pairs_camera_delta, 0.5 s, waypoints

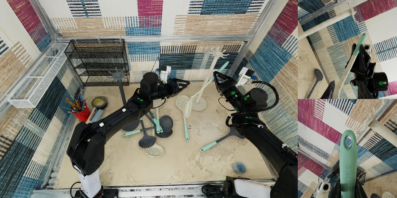R 306 -109 623, -42 -81 40, 42 22 88, 18. L 164 -65 626, 94 -27 22, 14 -28 -95, 35. Camera 795, -1 -63 -78

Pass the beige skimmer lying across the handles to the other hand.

R: position x=+29 y=-2 z=+5 rotation rx=-7.9 ry=+44.2 rz=-5.1 grip=-18 | L: position x=-24 y=+90 z=+99 rotation rx=-13.9 ry=-34.9 rz=+11.3 grip=+1
